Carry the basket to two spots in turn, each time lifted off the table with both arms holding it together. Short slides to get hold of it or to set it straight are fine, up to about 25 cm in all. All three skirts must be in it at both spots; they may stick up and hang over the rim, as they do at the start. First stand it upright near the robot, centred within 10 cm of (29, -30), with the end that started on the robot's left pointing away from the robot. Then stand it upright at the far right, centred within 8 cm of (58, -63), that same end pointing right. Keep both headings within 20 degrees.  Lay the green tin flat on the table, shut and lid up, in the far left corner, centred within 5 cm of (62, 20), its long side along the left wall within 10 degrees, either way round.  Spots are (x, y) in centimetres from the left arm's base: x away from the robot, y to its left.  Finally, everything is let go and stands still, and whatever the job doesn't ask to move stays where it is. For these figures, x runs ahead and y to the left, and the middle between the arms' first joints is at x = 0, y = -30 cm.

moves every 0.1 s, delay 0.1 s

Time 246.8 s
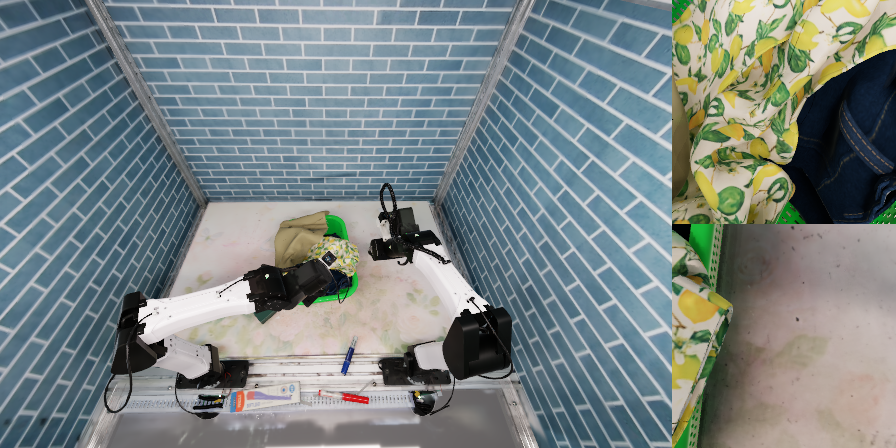C550 R540676373467582547594524524056 L492671339517574566569539439051

R482485546504499520500 L530510507512493509500
R476490545502500520500 L529513504512494510500
R474493544501502520500 L526516501511495511500
R473495544500503520500 L526517498511496511500
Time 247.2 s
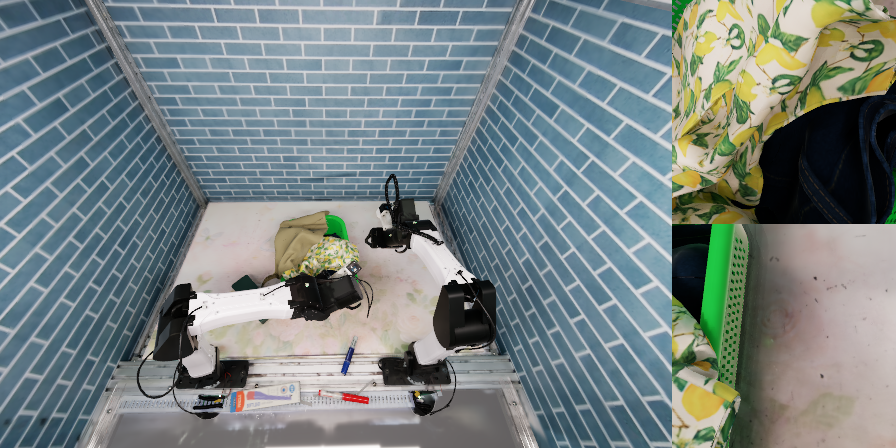C550 R535679384456579544590537523056 L502677339509570571566550444051

R479491534502503516500 L515510501509496507500
R479493533501503516500 L513511499510497507500
R478494533501503516500 L513511498510498507500
R476497536500502516500 L518513497511498507500
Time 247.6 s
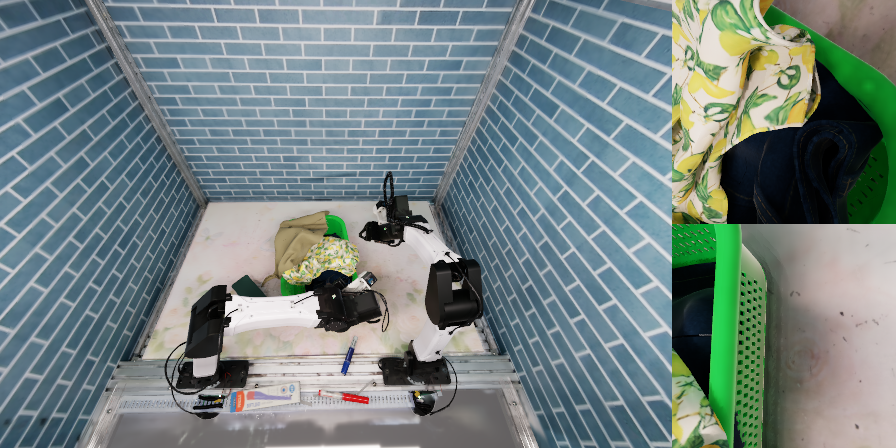C550 R531683393449575542586549516056 L510682338503565576562558448051

R480495527501501513500 L511512497508498507500
R480493522501501512500 L507509498508498506500
R481489520502501511500 L505505499508498505500
R481490521502500511500 L506505499508499504500
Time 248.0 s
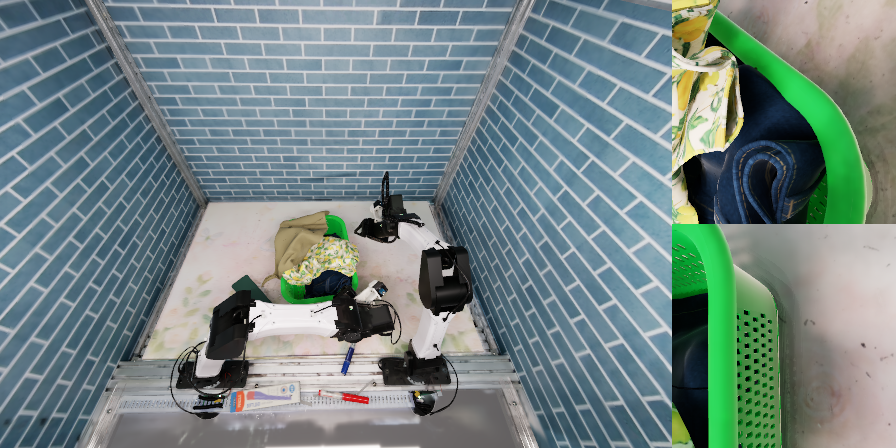C550 R526688399444572540581558510056 L516687336501561579558564450051

R483493519502500510500 L505507498507499505500
R486492516502499508500 L502507498506499504500
R486490515503499507500 L502504499506499503500
R487488515503499507500 L501503500506499503500
